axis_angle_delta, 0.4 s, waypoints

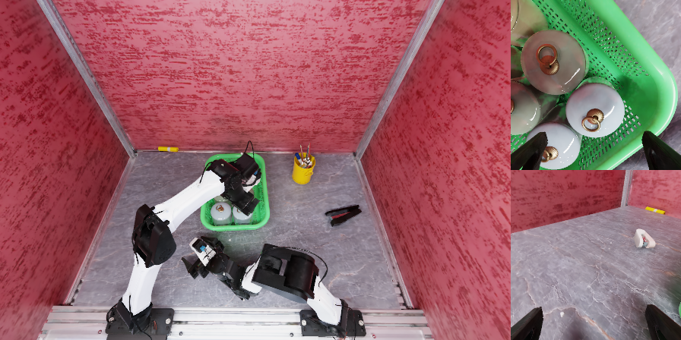R 213 160 69, 57 79 -24, 81 -58 0, 89. L 362 -5 150, 18 -15 -97, -64 -77 0, 89. Camera -96 -51 923, 62 0 -78, 1 -100 1

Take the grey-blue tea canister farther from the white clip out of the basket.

right position: -0.2 0.3 0.3; rotation: 0.63 -0.45 0.64 1.0
left position: 0.0 0.0 0.0
